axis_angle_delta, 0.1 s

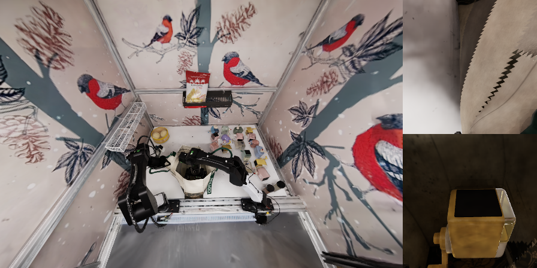R 133 93 101, -32 -1 -95, -13 -99 5, 90. L 221 280 174, 25 -53 -81, -5 -84 54, 10. Camera -120 59 884, 65 -1 -76, -2 -100 0

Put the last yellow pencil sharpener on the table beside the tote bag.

right position: -0.8 -0.6 -3.7; rotation: -0.96 0.14 -0.24 4.1; gripper: 9.1
left position: 0.0 0.0 0.0; rotation: -0.53 0.51 0.68 0.1; gripper: 0.5
